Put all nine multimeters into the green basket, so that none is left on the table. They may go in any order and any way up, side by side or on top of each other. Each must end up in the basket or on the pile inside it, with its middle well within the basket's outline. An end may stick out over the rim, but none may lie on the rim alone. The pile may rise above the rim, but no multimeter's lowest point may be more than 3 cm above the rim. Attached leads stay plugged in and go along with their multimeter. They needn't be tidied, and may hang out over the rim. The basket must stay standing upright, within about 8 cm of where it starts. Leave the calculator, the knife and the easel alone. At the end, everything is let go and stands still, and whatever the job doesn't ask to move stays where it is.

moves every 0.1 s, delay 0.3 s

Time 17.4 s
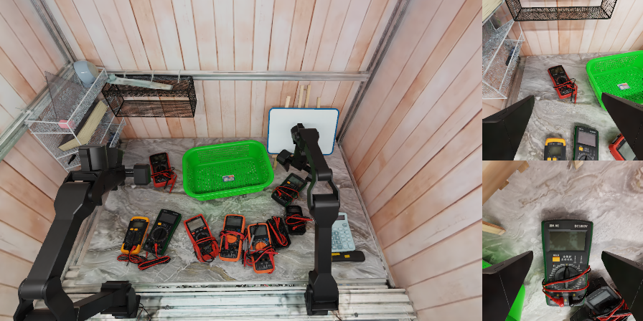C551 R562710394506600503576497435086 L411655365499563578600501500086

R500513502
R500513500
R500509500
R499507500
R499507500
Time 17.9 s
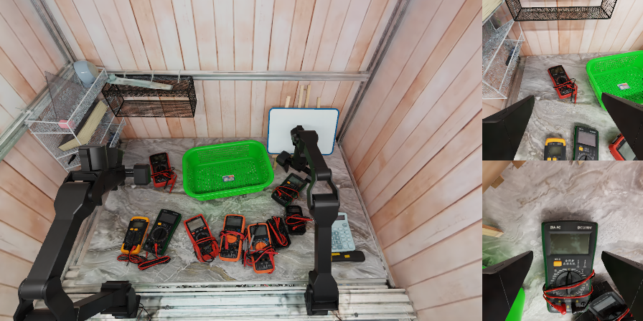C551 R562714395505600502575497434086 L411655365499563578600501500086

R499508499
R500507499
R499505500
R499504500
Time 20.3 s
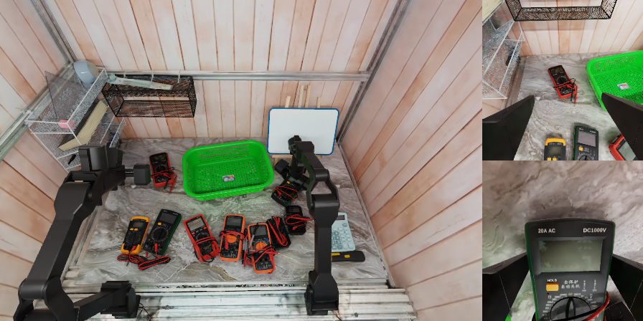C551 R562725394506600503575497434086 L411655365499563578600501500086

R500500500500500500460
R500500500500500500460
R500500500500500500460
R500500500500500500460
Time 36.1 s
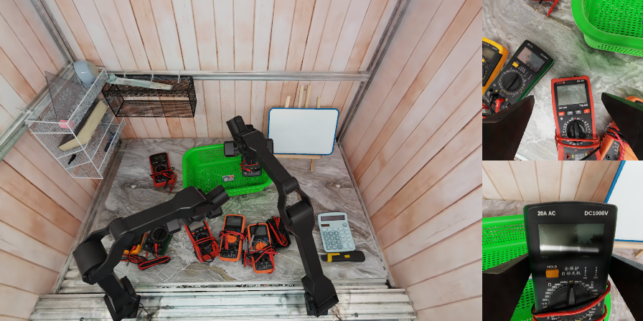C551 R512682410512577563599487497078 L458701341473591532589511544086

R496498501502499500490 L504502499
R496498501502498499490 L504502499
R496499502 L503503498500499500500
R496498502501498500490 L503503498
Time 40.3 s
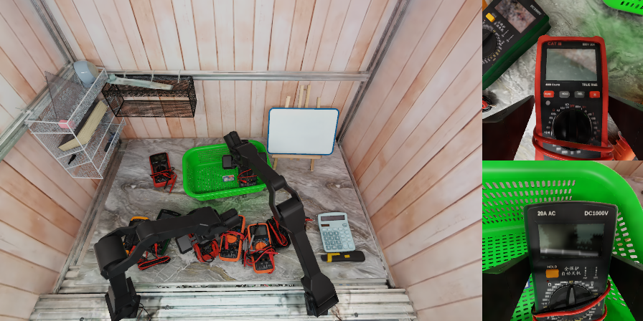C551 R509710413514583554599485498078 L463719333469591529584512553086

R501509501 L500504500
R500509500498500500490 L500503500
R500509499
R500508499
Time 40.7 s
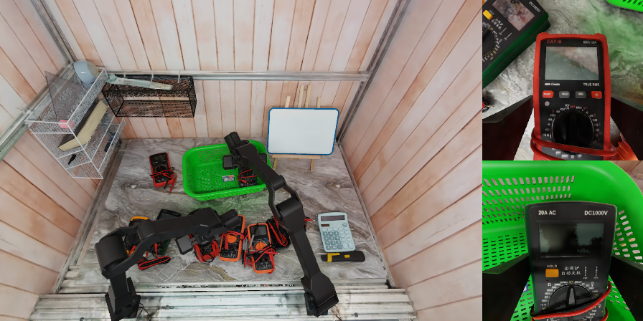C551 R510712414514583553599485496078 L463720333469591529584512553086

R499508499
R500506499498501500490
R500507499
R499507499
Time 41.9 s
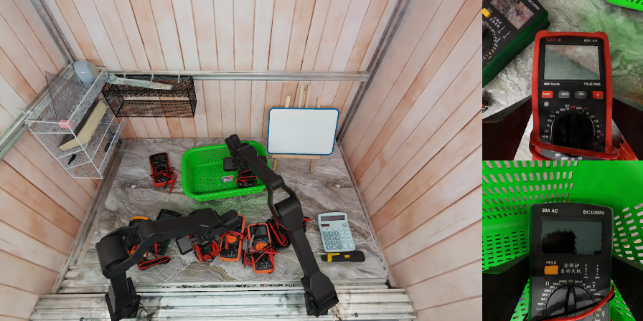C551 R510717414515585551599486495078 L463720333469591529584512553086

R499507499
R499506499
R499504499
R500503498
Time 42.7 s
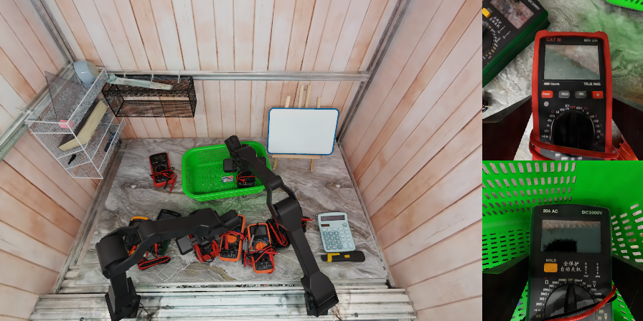C551 R510720414515586549599485496078 L463720333469591529584512553086

R500501500500500500514 L500500499500500500460
R500499500500500500508 L500500499500500500460
R500499500500500500508 L499500500500500500460
L500500500500500500460
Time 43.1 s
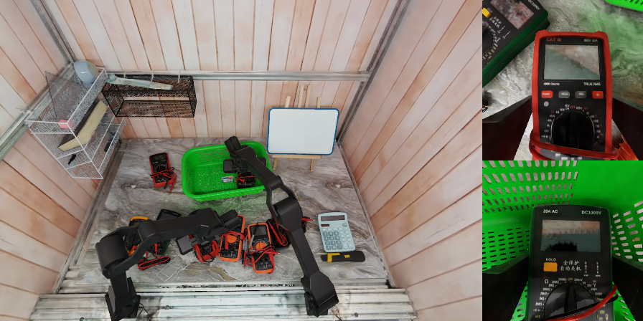C551 R510720414515586549599485496078 L463720333469591529584512553080

R501494500 L500500500500500500460
R500488498 L501500500500500499460
R500485498 L500495500
R500485499501499500500 L500490500
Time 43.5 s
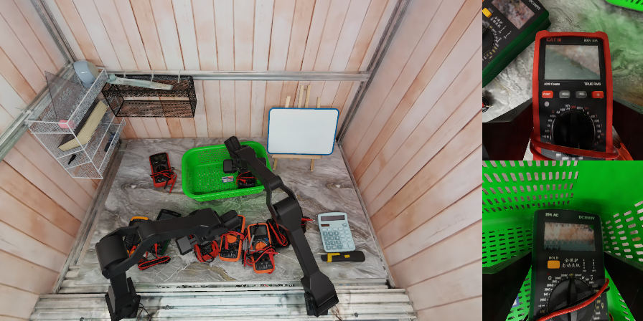C551 R510720414515586549599485496085 L463720332469591529584512553072

R500486498 L501486500
R500487497501499501500 L500485501
R500486497 L500486501
R500486497501500501500 L500485501
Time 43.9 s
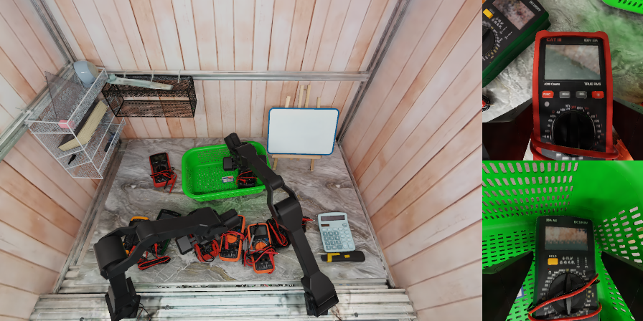C551 R510715413515586550599485496085 L464719332470591528584511553071

R500486498 L500485501
R500486498501500502500 L500486500
R500486497 L500486500
R500486497501500502500 L500485501
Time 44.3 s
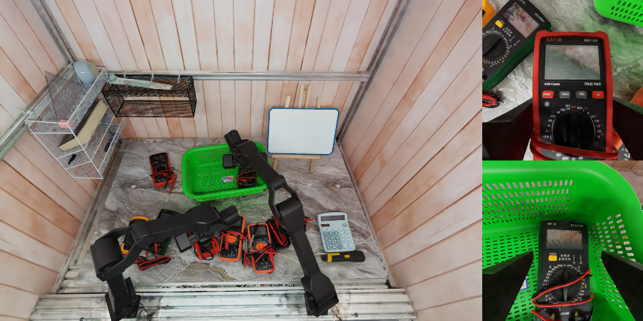C551 R510709412514585551599486496085 L464713333470591529584511553071

R501486497502500502500 L500486501
R501486497 L500486501501501501490
R501492498 L500489500
R500497499 L500492500
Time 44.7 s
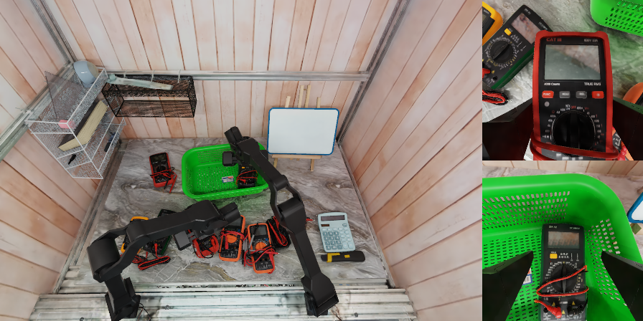C551 R509704411511585552599489496085 L464708333470591529584511553071

L499494500
L500494501
L500494501
L500495501
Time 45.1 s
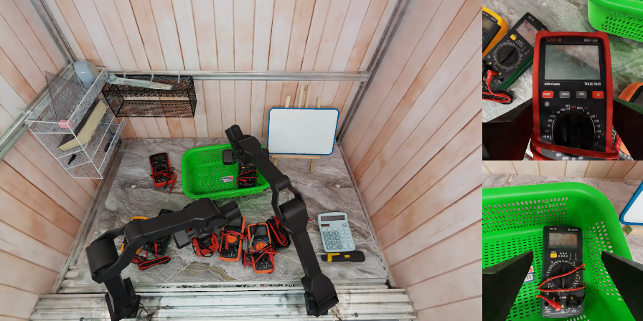C551 R509701411511584553599490496085 L464705333469591529584512553071

L499496500
L499497501
L500498501
hold
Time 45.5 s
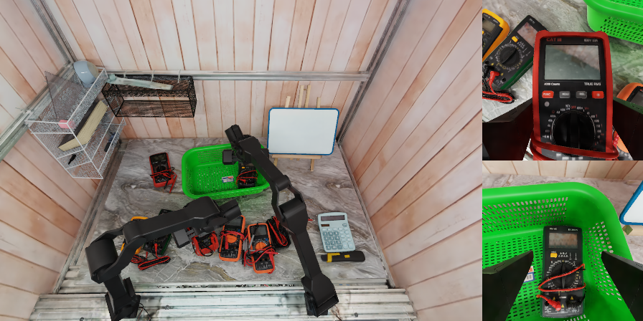C551 R509701411511584553599490496085 L464703333469591529584512553071

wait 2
R504499497 L500495504
R508499492 L499490507500501500490
R510499490500499501500 L499488509
R510499490 L500489509500502500490
R509498490 L500490509499502500490
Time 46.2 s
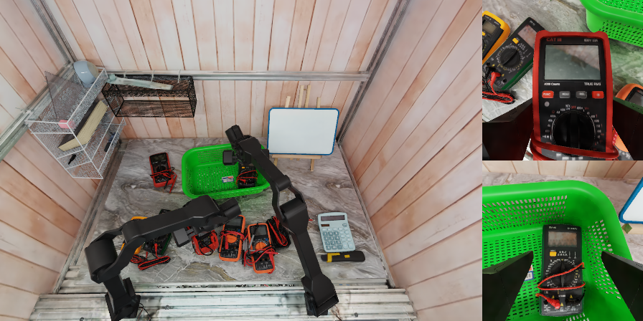C551 R510701410511584553599490496085 L464702334470591529584511553071

R510498490 L500489509499503501490
R510499490499499501500 L500488509
R509499490 L500489508500502500490
R510499490 L500490509500502500490
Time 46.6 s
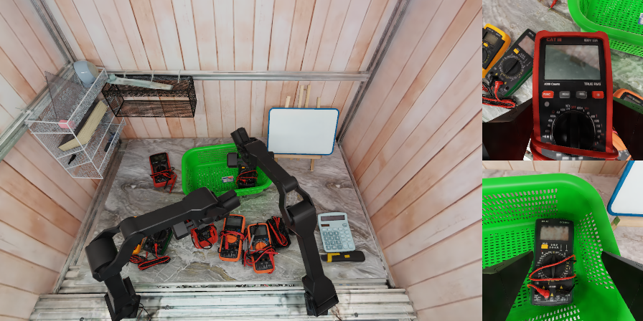C551 R514700406510584553600491497085 L464697337470591530586512550071

R510498490 L500490509499503501490
R509499490 L500492511
R510499490 L499494512500503501490
R510500490500499501500 L500497514500503500490
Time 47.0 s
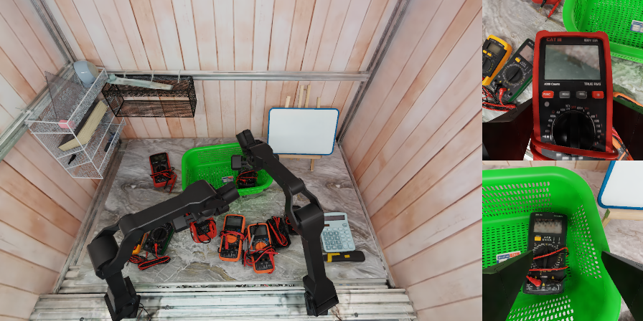C551 R519699401508585552600492498085 L464692341471591530587513547071

R510500490 L500498514500503501490
R510500490 L500499515500503501490
R510499490 L499499515499503501490
R510500490499500501500 L500499514499504500490
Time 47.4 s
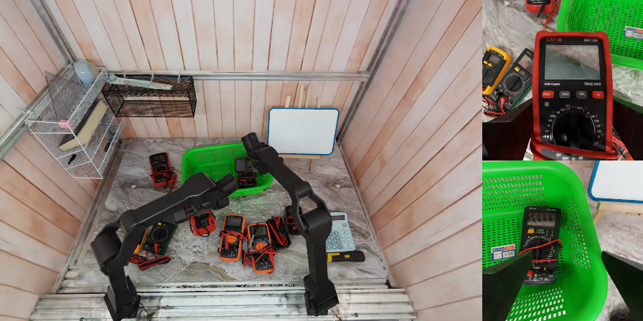C551 R522699398507585552600492498085 L464691346471591531589514544071

R510500490 L500499514500503500490
R510500490 L500499514500503501490
R510500490 L500498515500503501490
R509499490500499501500 L500499514500504500490
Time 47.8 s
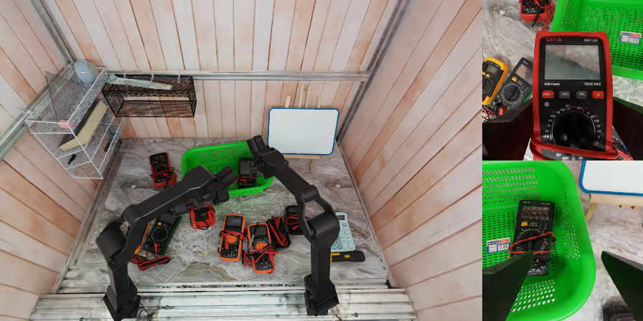C551 R526699394507585552600493498085 L463691351471591531590515540071

R510500490 L500499514499504500490
R509499490 L500499514499504501490
R510500490 L500499514500504501490
R510500490500499500500 L500498514500504501490
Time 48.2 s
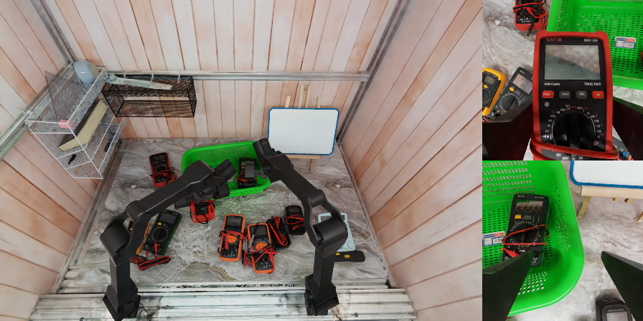C551 R531698389505586552600495499085 L463690358472591532592516535071

R510500490 L500498515500503501490
R510500490500499501500 L499498515500503501490
R509500490 L500499514500504500490
R509500490 L500499514500504500490
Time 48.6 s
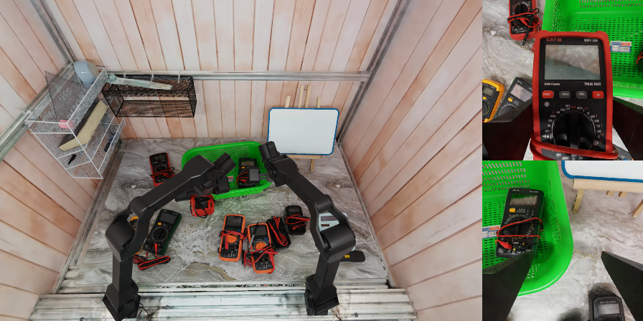C551 R534698386505586552600495499085 L464690363473590533594517531071

R510500490499499500500 L500498515501503501490
R511500490 L500499515501503501490
R510500490 L500499514500504501490
R509504490 L500499514500504501490
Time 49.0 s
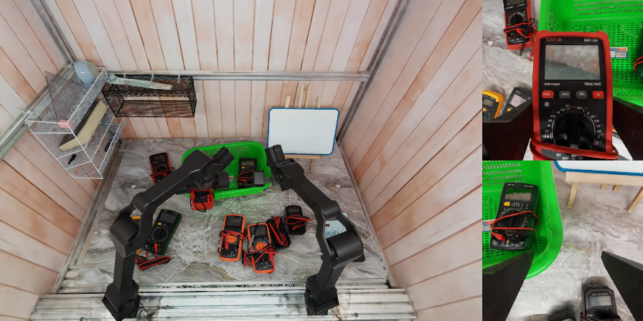C551 R539698381504586551600495500085 L463690369474590534595518526071

R508506491500499501500 L501498514500503501490
R508507491 L500499514500503501490
R509508491 L499498514501503500490
R508508492 L499498514501504500490
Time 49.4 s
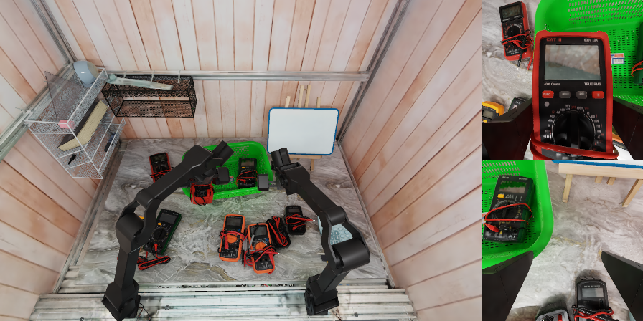C551 R542699378503586551600496501085 L463689374474590535596519521071

R508508492 L500498515501504501490
R508508492500500501500 L501498515501505501490
R508508492 L500499514501505501490
R507509492 L500499514502505501490
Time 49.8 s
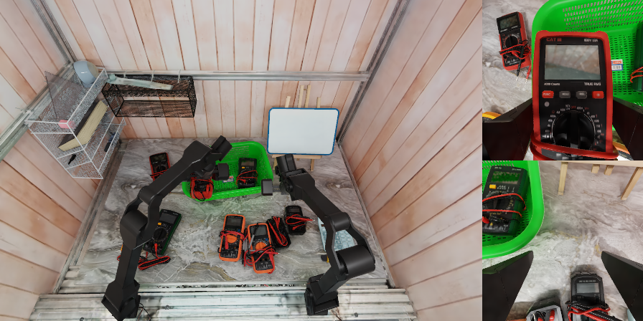C551 R545702374503586551600496501085 L463689380475589537597520517071

R508508492499499500500 L500498515502505501490
R508508491 L500498515502506501490
R508508492 L500498515503506500490
R506507493 L501499514503506500490
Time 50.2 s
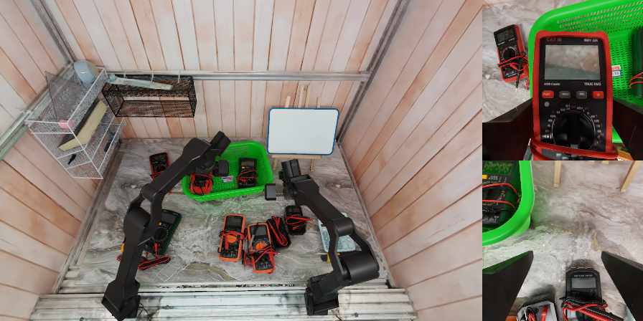C551 R548705371502586551600497501085 L463689385476588540597521511071

R505505495 L501499514502507501490
R503503496 L500498514503506501490
R502503497 L500498515504505500490
R502502498500499501500 L500503513503503500490
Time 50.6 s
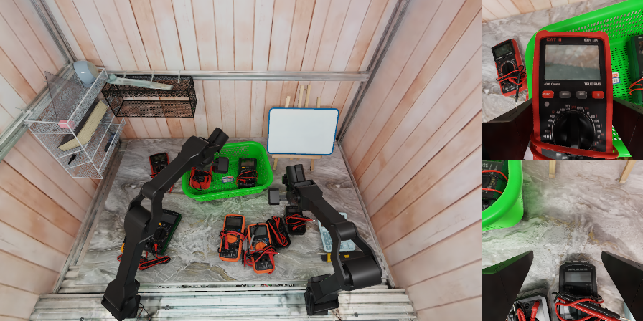C551 R551708368501587550600497502085 L463689391479587545598522503071

R503503498 L500505512502502501490
R503502498 L500510508
R502502497 L500511506500499500490
R501502498 L500508503
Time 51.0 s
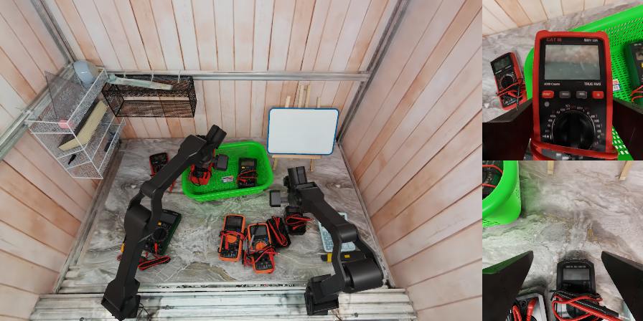C551 R552709367500587550600498502085 L463689397481585549597523498071

R501502499 L500507503
R502502499 L500508503500499500490
R502502498 L500507503
R501501498 L500508502499499500490
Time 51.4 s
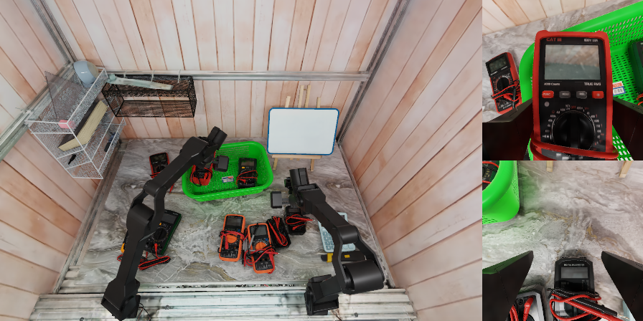C551 R553710366500587550600498503085 L463693399481585549597523498071

R501501498 L500506502
R501501498 L500504502
R502502498 L500504502
R502502498 L500503501
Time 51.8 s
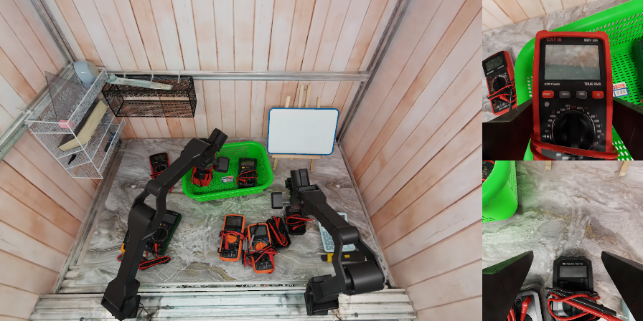C551 R554710366500587550600498503085 L463697399480585548597523499071

R502503497 L500504501499499500490
R502502498 L500504501
R502503497 L501503502
R502503497 L500503501
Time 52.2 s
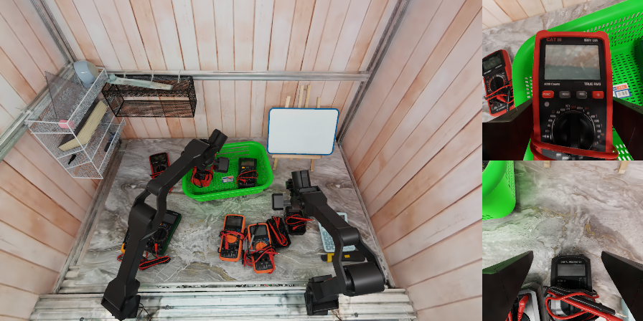C551 R555711365500587550600498503085 L463698400480585548597523500071

R501501499 L500503502
L500504501
L500503501500499500490
L500504501
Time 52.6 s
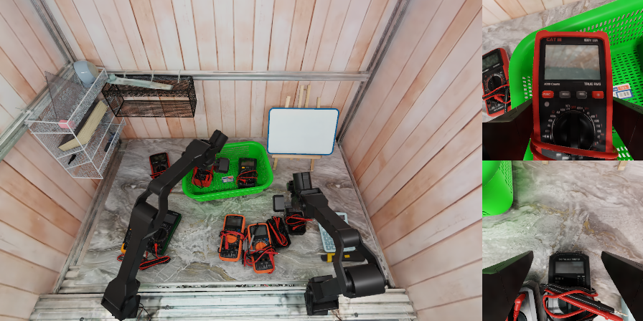C551 R556712364500587550600498502085 L463700400479586547597523500071

L500503502
L500503502
L500504502499500501490
L500504501
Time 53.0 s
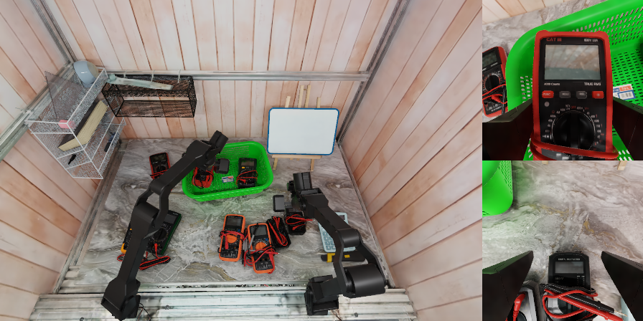C551 R555712364500587550600499503085 L463701401479586547597523501071

L500503501
L500504501500499500490
L500502501
hold
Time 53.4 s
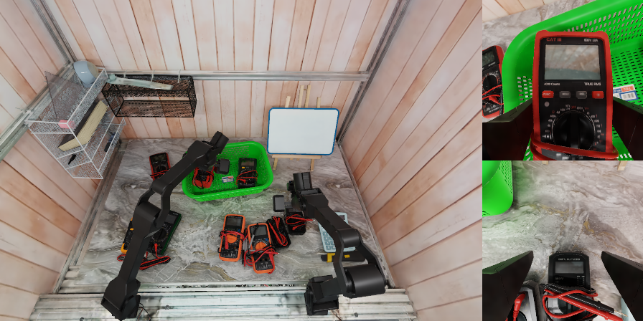C551 R555712364500587550600499503085 L463703401478586546597524501071

hold
hold
R501505498494502501500 L499505500499499499490
R502509496489503501500 L499511499
